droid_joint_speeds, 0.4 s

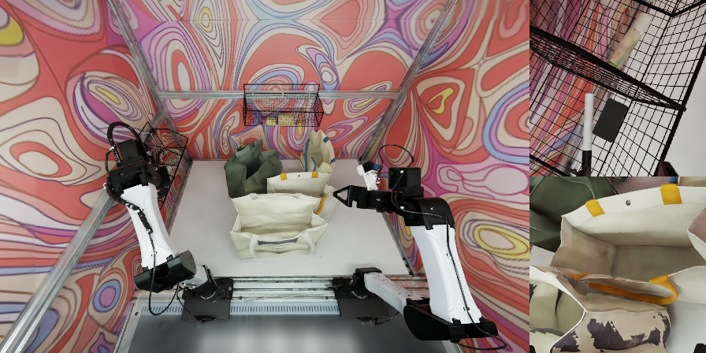R joints 3 60 83 -70 -31 11, 234 -209 349, 57 54 -62, 24 -83 -50, 92. L joints 25 83 110 -79 -4 5, 289 458 366, 52 34 -78, 43 -90 -10, 37. Camera -124 67 893, 63 1 -77, 0 -100 -1

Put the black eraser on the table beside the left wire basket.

[0.00, 0.00, 0.00, 0.00, 0.00, 0.00, 0.00, 0.24, 0.41, 0.35, -0.26, 0.23, 0.64, 0.61]
